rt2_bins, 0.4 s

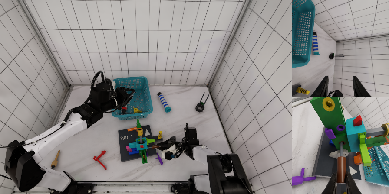R 203 -137 83, 17 92 -34, 70 13 71, 15. L 378 10 321, 69 -66 -31, 5 -38 93, 38. Camera -123 -60 886, 65 0 -76, 0 -100 0

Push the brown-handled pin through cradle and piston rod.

0 129 130 129 128 127 127 255 128 128 128 128 128 128 153
